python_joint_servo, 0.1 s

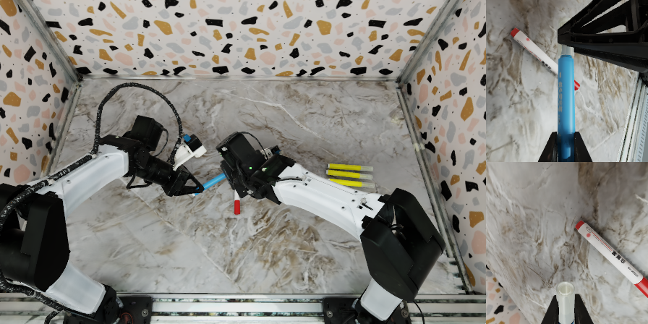R joints 46 104 73 -24 7 100, 332 17 101, 48 32 -82, -68 -46 -57, 14. L joints -15 99 63 -43 46 25, 287 103 101, -6 -74 -67, -68 -46 57, 14. Camera -27 -9 819, 47 0 -88, 0 -100 0
right.servo_j([0.811, 1.823, 1.273, -0.427, 0.129, 1.752])
right.gripper.move(0.014)
left.servo_j([-0.262, 1.732, 1.095, -0.754, 0.809, 0.440])
left.gripper.move(0.014)

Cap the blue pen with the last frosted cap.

right.servo_j([0.841, 1.828, 1.282, -0.417, 0.106, 1.761])
right.gripper.move(0.000)
left.servo_j([-0.266, 1.728, 1.091, -0.742, 0.815, 0.419])
left.gripper.move(0.000)
